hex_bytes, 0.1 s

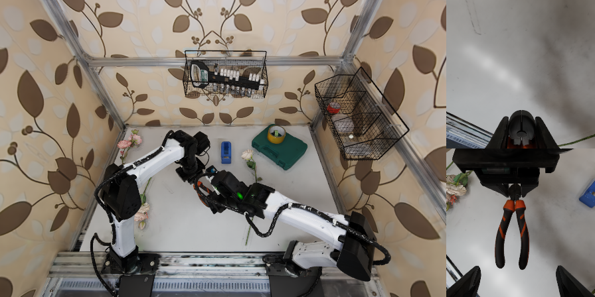R -39 706 343, -47 75 46, 75 6 66, 77. L -140 764 439, -1 100 -2, 77 2 64, 25. Camera 899, -1 78 62, 100 2 0

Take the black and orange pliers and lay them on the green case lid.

7F77CF7F67F38037E227B800800800800800800FFF
